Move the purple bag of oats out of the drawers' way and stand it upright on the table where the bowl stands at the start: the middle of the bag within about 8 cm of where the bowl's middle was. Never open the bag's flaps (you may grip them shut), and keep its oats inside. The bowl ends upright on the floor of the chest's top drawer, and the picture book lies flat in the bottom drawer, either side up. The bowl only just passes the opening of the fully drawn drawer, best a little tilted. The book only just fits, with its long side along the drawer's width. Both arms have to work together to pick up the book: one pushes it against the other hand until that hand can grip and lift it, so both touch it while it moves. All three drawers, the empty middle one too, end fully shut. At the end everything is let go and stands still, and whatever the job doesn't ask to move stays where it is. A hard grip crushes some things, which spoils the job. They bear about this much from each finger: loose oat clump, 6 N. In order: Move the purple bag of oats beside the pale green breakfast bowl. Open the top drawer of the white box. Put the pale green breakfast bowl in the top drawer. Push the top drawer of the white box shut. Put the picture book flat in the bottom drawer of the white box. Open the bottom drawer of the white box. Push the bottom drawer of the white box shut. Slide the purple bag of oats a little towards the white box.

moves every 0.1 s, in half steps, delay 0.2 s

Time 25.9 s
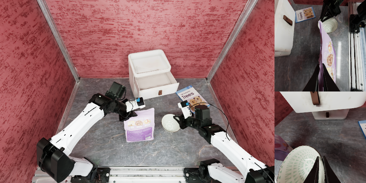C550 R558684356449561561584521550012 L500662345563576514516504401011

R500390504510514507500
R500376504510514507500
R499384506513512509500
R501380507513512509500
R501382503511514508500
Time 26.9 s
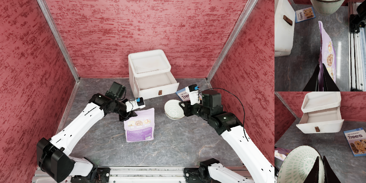C550 R559653358458559569591520537012 L500662345563576514516504401011

R486386540515518510500 L574478501506492501490
R482394551515520510500 L576476515509486500490
R480406555513520509500 L571478524511484501490
R477416565515520510500 L568480525512482499490
R475420568517520511500 L567482527512482499490
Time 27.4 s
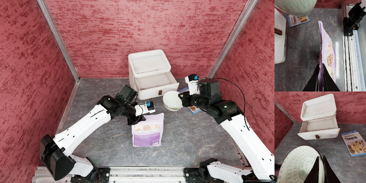C550 R556642365465561572594520528012 L512660337564577509510503401011

R472418578517520511500 L571480524512482499490
R478422559518516512500 L555482529510484498490
R477424560518516512500 L557484530511484497490
R477424565518516512500 L557486528511484497490
R468418582520516513500 L570488526513484498490
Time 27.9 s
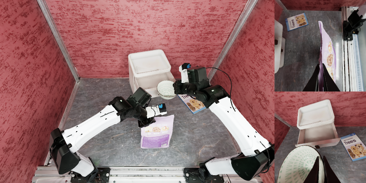C550 R551638379474562574596519518012 L524659335563577510511504401011

R476426562520512513500 L561486526512486495490
R480440559518508512500 L561488526513486493490
R480442564517506511500 L562488528513486493490
R473438585518506512500 L572490527513486493490
R479440566518504512500 L563488527513486493490
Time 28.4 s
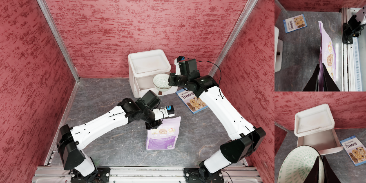C550 R547637391478562575597519512012 L532660333561578511512504401011

R482460559513504509500 L561490526511486492490
R487470559510504507500 L561494526511486492490
R488464561511504508500 L559492529513486493490
R491482552505504507500 L550498529513486493490
R496492534502502505500 L535500532514486491490
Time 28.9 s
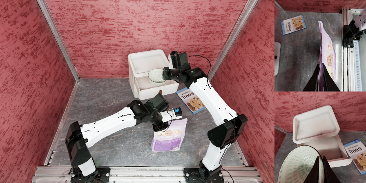C550 R541639404479563574598519511012 L541663331561579511512504401011

R496490525499502506500 L527498535514486491490
R494480520502502508500 L524500535513488493490
R495464513509500509500 L520514531512488495490
R495452509512500511500 L519524528509488496490
R496444507514500512500 L517530527508488498490
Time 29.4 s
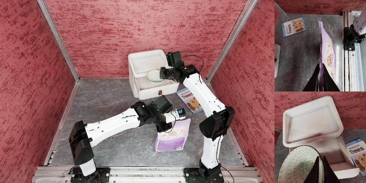C550 R541648410482570569598516509012 L545663331562577512513505401011

R496444507514500512500 L517518527509488496490
R497444510514500512500 L519512528512490495490
R497442510516502513500 L522512527512490495490
R495448509515502510500 L520516526512490495490
R494464506511500508500 L520518526511490497490
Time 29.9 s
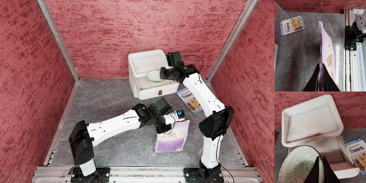C550 R541647410482570569598517508012 L545668332562578512513505401011

R496472503508500506500 L518516525511490497490
R497476501507498504500 L517508527511488497490
R498478499505500503500 L517506527511488497490
R501484498 L517504527511488497490
R501486498 L515504526509490496490
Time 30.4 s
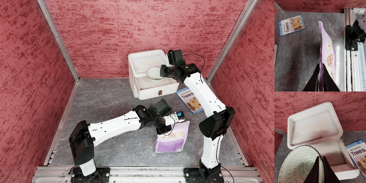C550 R540644411480567572598520509012 L545670331562577513513505401011

R502492496 L515506526508490498490
R502492496 L515504524508490498490
R502494496 L510504519507492499490
R502496496 L506504514504496500490
R502496496 L502504510
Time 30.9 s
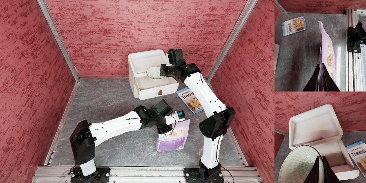C550 R540643412480566573597521509012 L547670333563576516517507402011

R502496496 L499504506
L498504504
R500504500 L499504502
R500506500
R500506500
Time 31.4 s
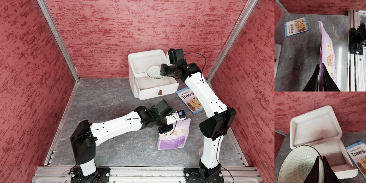C550 R540641411479565573597521509012 L548670334563575518518509402011

R500506500 L500504500
R500506500 L498504499
R500506500 L498504499
R500504500 L498504499
R500506500 L498504499
R500504500 L498504499
R500504500 L496504498
L496504498
L496504498
L496504498
L496504498
L496504498502500501540
L496504498501500503540
L496504498499500502538
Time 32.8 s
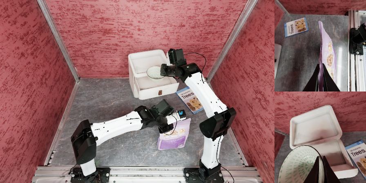C550 R540642411479565573597521509012 L548670335563575518518509402016

L493506496496498503511
L493506496496498503505
L493506496
L493506496
L493506496
